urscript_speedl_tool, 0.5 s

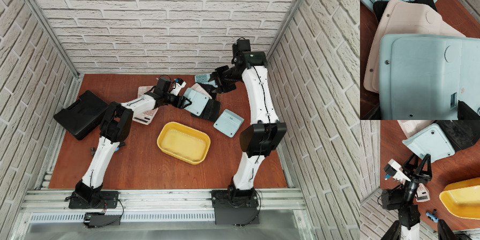R 151 631 540, -47 83 29, 37 49 -79, 44. L 44 868 631, 78 56 29, 58 -45 -68, 78. Camera 911, 2 86 50, 100 -2 0

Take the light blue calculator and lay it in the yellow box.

speedl(in_tool([-0.026, -0.029, 0.029, 0.03, -0.31, 0.86]), a=5) # right
rq_move(134) # right
speedl(in_tool([0.010, 0.004, -0.011, 0.00, 0.01, 0.00]), a=5) # left
rq_move(91) # left
